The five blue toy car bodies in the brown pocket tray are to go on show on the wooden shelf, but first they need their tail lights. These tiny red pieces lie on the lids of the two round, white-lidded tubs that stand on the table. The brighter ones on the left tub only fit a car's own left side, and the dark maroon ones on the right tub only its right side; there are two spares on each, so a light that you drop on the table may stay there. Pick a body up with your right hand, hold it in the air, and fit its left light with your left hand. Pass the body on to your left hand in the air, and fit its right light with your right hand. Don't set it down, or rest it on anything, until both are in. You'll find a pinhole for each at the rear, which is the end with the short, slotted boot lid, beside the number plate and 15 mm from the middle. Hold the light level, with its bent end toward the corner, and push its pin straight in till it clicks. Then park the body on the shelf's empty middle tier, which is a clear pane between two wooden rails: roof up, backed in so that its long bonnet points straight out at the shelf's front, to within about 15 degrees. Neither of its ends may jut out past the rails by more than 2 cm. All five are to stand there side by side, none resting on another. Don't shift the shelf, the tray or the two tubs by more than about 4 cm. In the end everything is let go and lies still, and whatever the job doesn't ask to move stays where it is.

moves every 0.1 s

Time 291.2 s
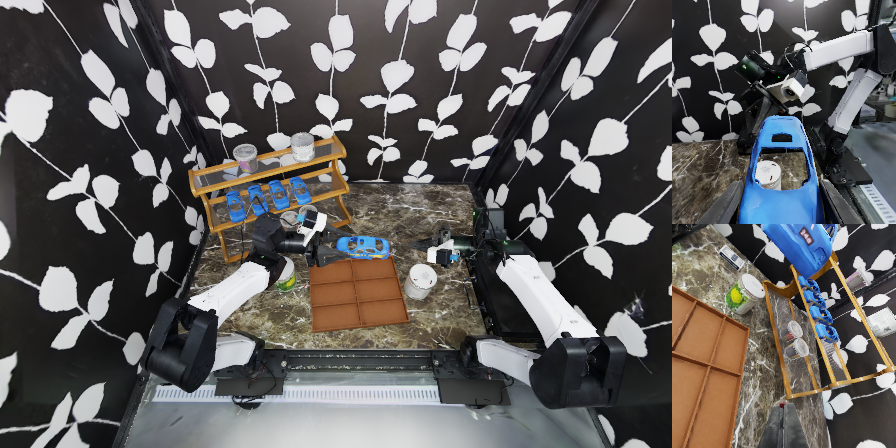C552 R554647351406526522494425566002 L513635345599492493493501400050

R498438472578470513500
R489453475562475509500
R479466480547479505500
R470478486529483502500
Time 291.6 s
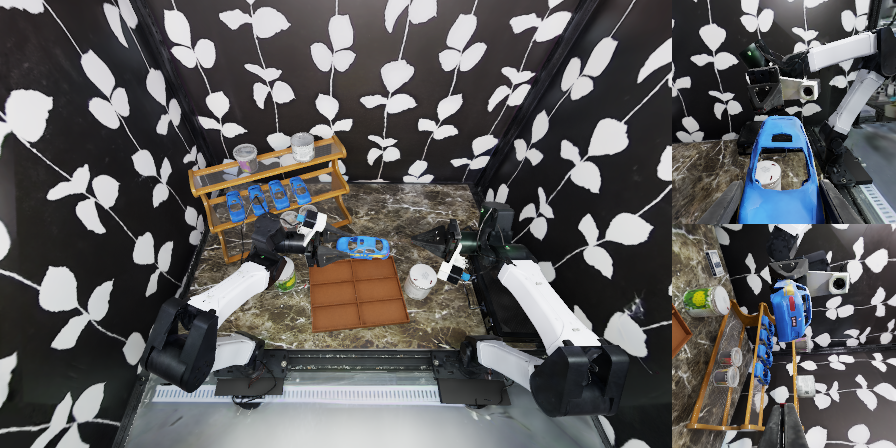C552 R551637345401509509492401514002 L513635345599492493493501400050

R466486490518486501500
R472490495509491500500
R478492500506496500500
R486492501503499500500
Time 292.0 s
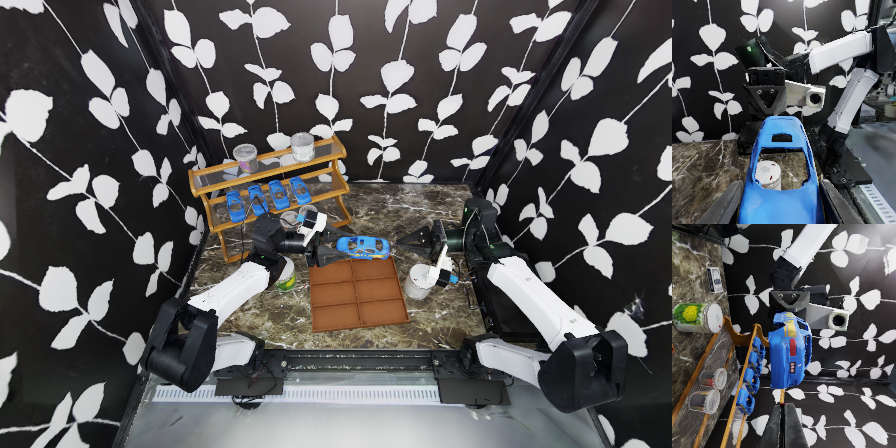C552 R543637343400508497491400503002 L513635345599492493493501400050

R491492501
R495494502
R497495501
R498496500
